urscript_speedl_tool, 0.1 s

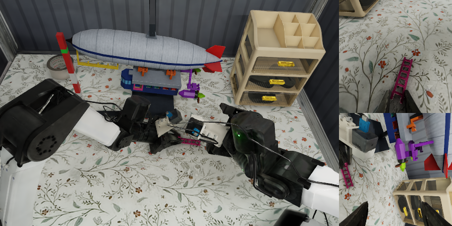R 151 513 397, -22 40 89, 30 -84 45, 72. L 59 681 448, 85 49 19, 20 4 -98, 19. Camera 696, 4 78 63, 100 -5 0

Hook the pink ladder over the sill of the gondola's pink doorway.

speedl(in_tool([0.000, 0.000, 0.000, 0.00, 0.00, 0.00]), a=5) # right
rq_move(47) # right
speedl(in_tool([0.017, 0.057, -0.040, 0.00, 0.00, 0.00]), a=5) # left
rq_move(232) # left
